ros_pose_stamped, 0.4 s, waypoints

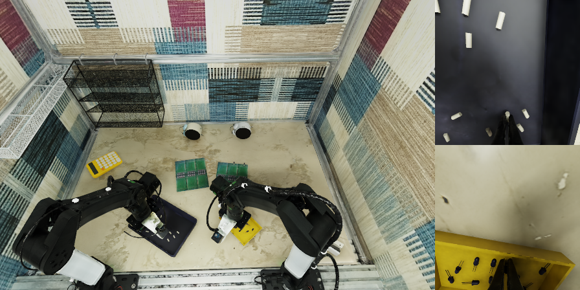R 194 -126 17, -4 0 -100, 64 77 -3, 4. L 198 195 20, -8 -4 -100, -78 62 4, 3. Camera -127 -61 884, 63 -1 -77, -3 -100 -1
right_pose: {position: {x: 0.1937, y: -0.1260, z: 0.0174}, orientation: {x: -0.338, y: -0.941, z: 0.007, w: 0.021}}
right_gripper: {position: 0.0036}
left_pose: {position: {x: 0.1982, y: 0.1948, z: 0.0204}, orientation: {x: 0.435, y: -0.899, z: -0.002, w: 0.045}}
left_gripper: {position: 0.0027}

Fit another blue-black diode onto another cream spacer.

right_pose: {position: {x: 0.2034, y: -0.1143, z: 0.0706}, orientation: {x: -0.400, y: -0.896, z: -0.138, w: 0.133}}
right_gripper: {position: 0.0000}
left_pose: {position: {x: 0.2111, y: 0.1733, z: 0.0759}, orientation: {x: 0.466, y: -0.863, z: 0.123, w: 0.152}}
left_gripper: {position: 0.0000}
